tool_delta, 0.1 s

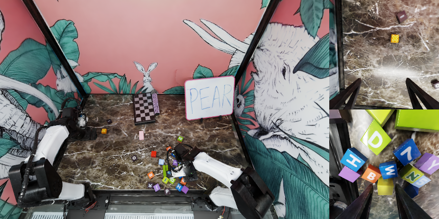R 124 864 236, 2 100 -1, -16 1 99, 48. L -436 767 411, -3 96 28, 99 0 10, 93. Camera 895, 0 78 62, 100 0 0

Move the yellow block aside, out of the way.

R500500504501500500473 L500500500
